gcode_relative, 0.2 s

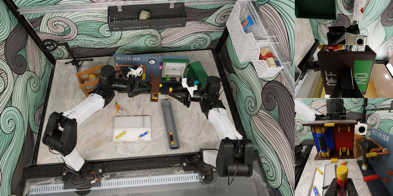R 293 -161 255, 26 96 -8, 96 -27 -8, 12. L 302 -51 295, -21 -98 -2, 4 -2 100, 13. Camera -103 -26 992, 46 -2 -89, -7 -100 -1

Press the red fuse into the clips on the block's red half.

T1 G91 G1 X5.8 Y9.2 Z3.5 A0.5 B0.2 C0.1 S0.0
T2 G91 G1 X0.0 Y0.0 Z0.0 A0.0 B0.0 C0.0 S0.0
